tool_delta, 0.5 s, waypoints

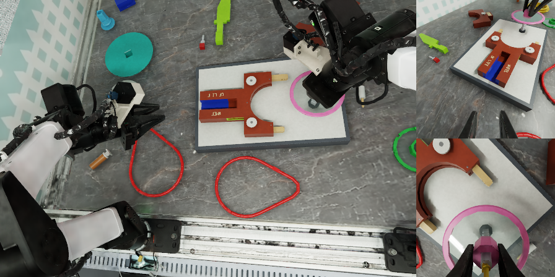R 106 607 302, -22 95 23, 72 0 69, 28. L -238 603 274, 78 47 42, 47 1 -88, 22. Camera 712, -19 93 32, 98 20 0

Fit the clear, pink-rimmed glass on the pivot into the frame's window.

R493500520500500500472 L500500500500500500499
